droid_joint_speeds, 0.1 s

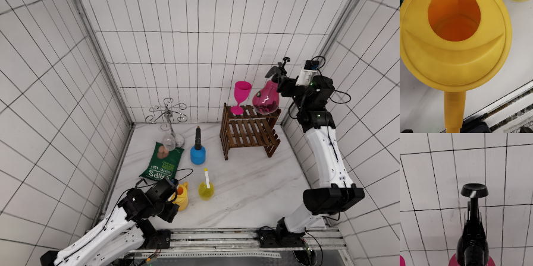R joints -1 96 114 -16 -1 4, 501 -306 533, 100 0 3, 0 -100 -7, 75. L joints -47 42 46 -76 -3 -17, 101 208 151, 24 -20 -95, -50 -87 5, 76. Camera -117 84 894, 65 -2 -76, -1 -100 2

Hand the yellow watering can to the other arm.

[0.00, 0.00, 0.00, 0.00, 0.00, 0.00, 0.20, 0.07, 0.01, 0.02, 0.01, 0.04, 0.08, 0.19]
